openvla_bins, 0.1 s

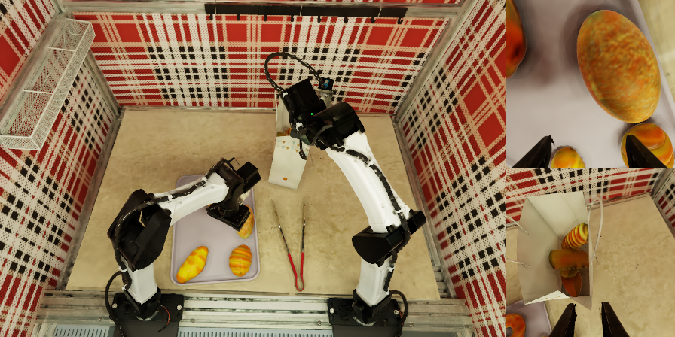R 159 -109 802, 21 -18 96, 95 26 -15, 22. L -73 165 959, -4 56 83, 87 42 -24, 65. Camera 970, 1 -53 -85

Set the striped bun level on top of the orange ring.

128 128 128 128 128 128 61 130 133 124 128 125 124 197
